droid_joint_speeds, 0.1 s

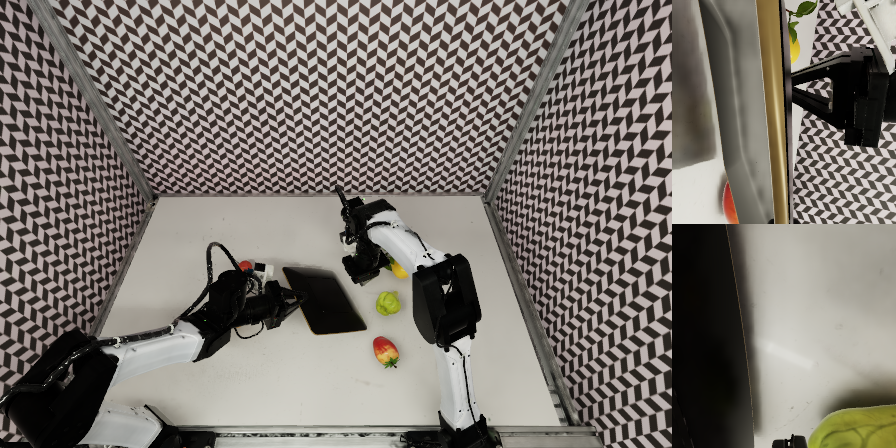R joints 24 121 104 -75 -5 -3, 360 -124 83, -7 5 -100, 45 -89 -7, 0. L joints -34 82 32 28 28 -79, 284 23 138, 41 -85 -34, 16 -30 94, 4. Camera -112 -58 886, 64 0 -77, 0 -100 0

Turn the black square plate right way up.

[-0.03, 0.00, 0.10, -0.10, 0.01, -0.03, 1.00, 0.00, -0.02, 0.02, -0.06, -0.01, 0.00, 1.00]
